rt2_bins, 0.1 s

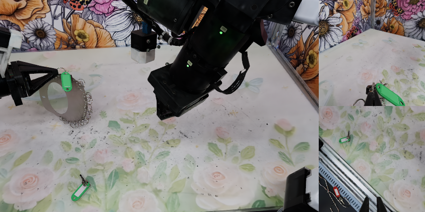R 132 -59 230, 16 37 -92, 66 -73 -18, 10. L 305 190 198, 51 -85 -17, -85 -52 4, 2. Camera -137 -39 512, 71 -3 -71, -6 -100 -2

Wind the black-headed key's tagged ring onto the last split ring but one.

0 126 133 119 118 125 136 224 127 121 126 131 129 125 255
